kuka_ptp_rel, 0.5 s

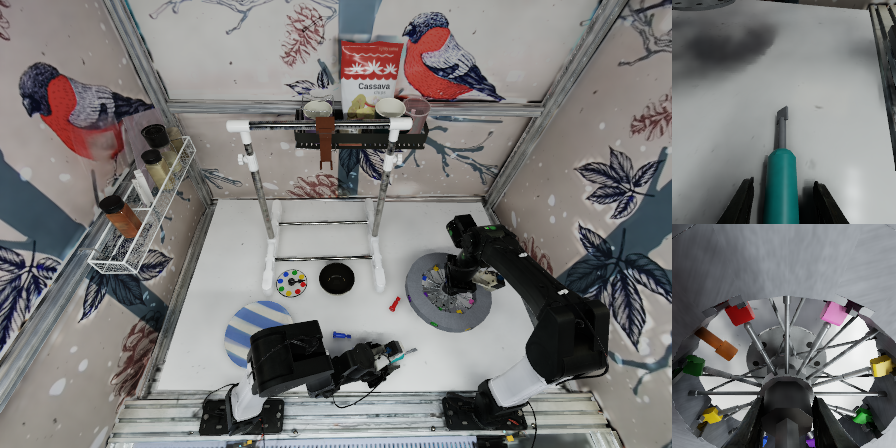R joints 10 95 78 -72 1 108, 297 -259 131, 2 1 -100, -99 16 -2, 32. L joints -72 114 27 59 0 1, 133 -88 13, 28 -84 -47, -95 -32 -1, 39. Camera -93 87 894, 63 -2 -77, -1 -100 1

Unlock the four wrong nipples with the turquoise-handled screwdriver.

R: GRIP(0.0)
L: PTP_REL {A1 0.01, A2 0.03, A3 0.00, A4 0.25, A5 -0.12, A6 -0.02}
L: GRIP(0.0)
